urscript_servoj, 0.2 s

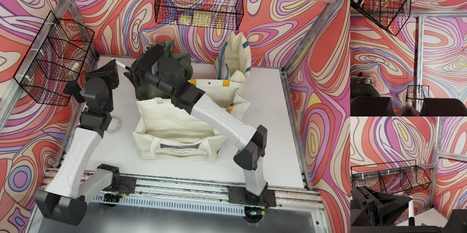R joints 57 116 121 -5 -4 0, 324 223 388, 48 88 0, 88 -48 0, 40. L joints -8 54 55 -2 -25 -90, 357 289 387, 96 29 -2, 2 0 100, 8. Camera -155 27 961, 48 3 -88, 9 -100 1
servoj([0.9955, 2.0287, 2.1115, -0.0837, -0.0740, -0.0004]) # right
rq_move(115) # right
servoj([-0.1390, 0.9376, 0.9536, -0.0367, -0.4353, -1.5680]) # left
rq_move(228) # left

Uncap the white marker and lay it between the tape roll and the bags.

servoj([0.9888, 2.0319, 2.1148, -0.1056, -0.0787, -0.0001]) # right
rq_move(255) # left
